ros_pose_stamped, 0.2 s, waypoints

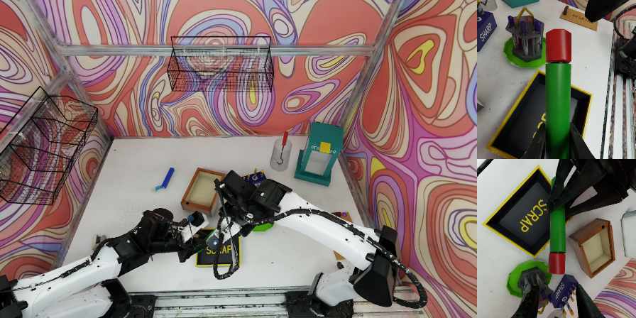R 191 -34 204, 23 34 -91, 62 68 41, 38. L 164 44 125, 23 -81 -54, -91 -37 17, 20. Camera -124 -49 874, 64 -2 -77, -3 -100 0
right_pose: {position: {x: 0.1912, y: -0.0338, z: 0.2045}, orientation: {x: 0.348, y: 0.914, z: 0.203, w: 0.049}}
right_gripper: {position: 0.0380}
left_pose: {position: {x: 0.1643, y: 0.0443, z: 0.1254}, orientation: {x: 0.749, y: -0.457, z: 0.353, w: 0.326}}
left_gripper: {position: 0.0199}

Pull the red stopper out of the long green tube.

right_pose: {position: {x: 0.1884, y: -0.0328, z: 0.2079}, orientation: {x: 0.332, y: 0.916, z: 0.216, w: 0.065}}
right_gripper: {position: 0.0388}
left_pose: {position: {x: 0.1662, y: 0.0412, z: 0.1343}, orientation: {x: 0.739, y: -0.461, z: 0.365, w: 0.330}}
left_gripper: {position: 0.0000}
